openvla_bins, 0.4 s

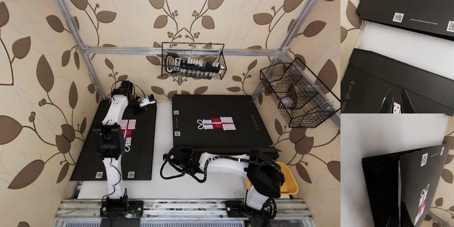R 78 214 863, -1 -10 99, -1 -99 -10, 2. L -149 -19 942, 47 27 84, 31 84 -45, 9. Camera 885, 1 -64 -77

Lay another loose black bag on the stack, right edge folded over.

123 120 118 128 125 130 0 128 128 128 128 128 128 22
